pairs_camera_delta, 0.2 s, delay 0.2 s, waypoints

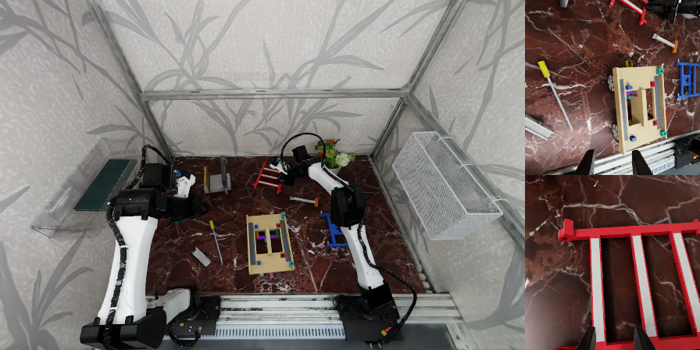R 82 22 1070, -62 28 73, 37 -72 59, 28. L -187 111 675, 43 21 88, 88 -30 -36, 27. Camera 888, -1 -64 -77

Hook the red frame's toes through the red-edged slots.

R: position x=-16 y=+0 z=-17 rotation rx=+0.9 ry=-5.6 rz=-2.0 grip=+1 | L: position x=-1 y=+1 z=+0 rotation rx=+0.0 ry=+0.3 rz=+0.4 grip=+1
